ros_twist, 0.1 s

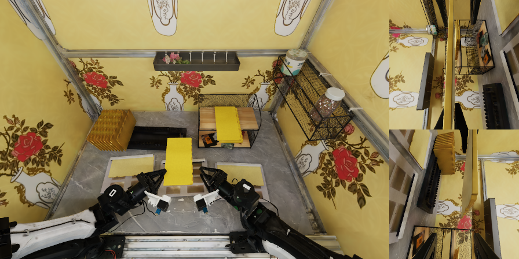R 215 -108 182, 69 71 -9, 8 6 100, 43. L 215 45 195, 67 -75 -2, -2 2 -100, 4. Camera -76 -70 799, 64 -1 -77, -3 -100 -1

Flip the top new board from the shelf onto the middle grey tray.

right_twist: {linear: {x: 0.013, y: 0.028, z: -0.008}, angular: {x: 0.04, y: 0.00, z: -0.05}}
right_gripper: {position: 0.044}
left_twist: {linear: {x: 0.000, y: 0.000, z: 0.000}, angular: {x: 0.00, y: 0.00, z: 0.00}}
left_gripper: {position: 0.000}
